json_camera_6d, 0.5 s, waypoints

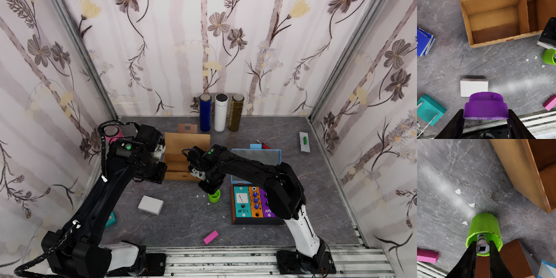R 15 213 873, 0 63 77, 60 -62 51, 17. L -191 133 750, 4 42 91, 97 20 -14, 51. Camera 882, 1 -62 -78
{"right": {"position": [0.015, 0.213, 0.873], "rotation": [-0.797, -0.467, 0.384, 0.604, -0.616, 0.506], "gripper": 0.017}, "left": {"position": [-0.191, 0.133, 0.750], "rotation": [0.241, -0.887, 0.394, 0.970, 0.201, -0.140], "gripper": 0.051}}

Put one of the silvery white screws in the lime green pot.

{"right": {"position": [0.012, 0.217, 0.879], "rotation": [-0.796, -0.473, 0.377, 0.605, -0.613, 0.508], "gripper": 0.003}, "left": {"position": [-0.191, 0.133, 0.750], "rotation": [0.241, -0.887, 0.394, 0.970, 0.201, -0.140], "gripper": 0.039}}
